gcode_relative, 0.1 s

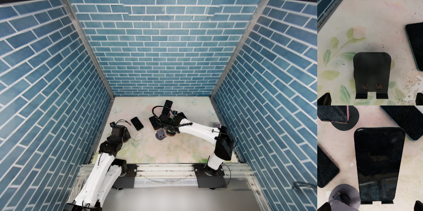R 280 -52 150, 52 -12 -85, -29 -96 -4, 91. L 208 335 150, 62 28 -74, 45 -89 3, 93. Camera -115 51 871, 64 -1 -77, -1 -100 0

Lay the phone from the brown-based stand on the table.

T1 G91 G1 X0.1 Y0.2 Z-0.6 A0.0 B0.0 C0.0 S91.3
T2 G91 G1 X0.0 Y0.0 Z0.0 A0.0 B0.0 C0.0 S93.2
